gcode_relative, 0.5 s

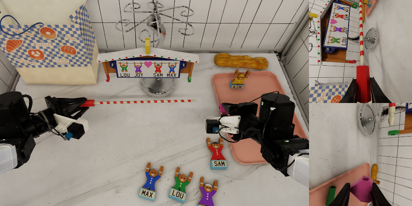R 364 -219 131, 76 34 -55, 59 0 81, 35. L 373 207 156, 64 -72 -26, -39 -2 -92, 20. Camera 4 5 714, 56 -1 -83, -1 -100 1

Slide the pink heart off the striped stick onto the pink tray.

T1 G91 G1 X-12.0 Y-33.3 Z-26.3 A0.2 B20.3 C-0.4 S0.0
T2 G91 G1 X0.0 Y0.0 Z0.0 A0.0 B0.0 C0.0 S0.0
